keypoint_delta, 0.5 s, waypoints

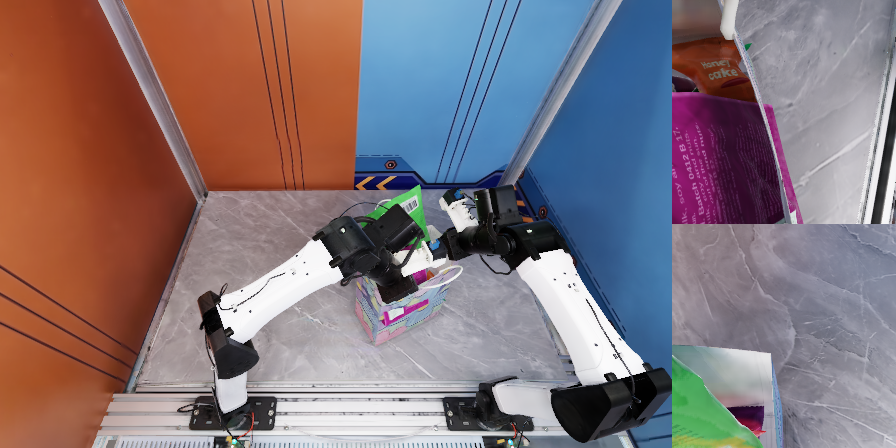R 259 609 458, -27 77 57, 92 3 39, 2. L 145 597 325, 55 83 9, 23 -5 -97, 3. Camera 879, -1 77 64, 100 1 0

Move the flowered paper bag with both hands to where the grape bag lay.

R459484555500484520491483517 L453487549506493524508490516
